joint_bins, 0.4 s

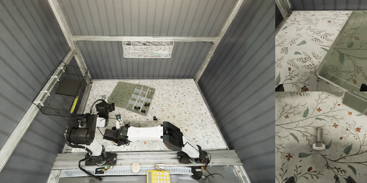R joints 80 133 109 -47 41 62, 190 182 83, 67 13 -73, 20 -98 1, 63. L joints -2 93 25 43 -13 0, 399 326 81, 89 19 -42, 16 -98 -9, 94. Camera -129 71 877, 63 -1 -77, -2 -100 0

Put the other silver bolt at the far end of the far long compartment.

128 132 121 144 130 127 173 128 128 128 128 128 128 255
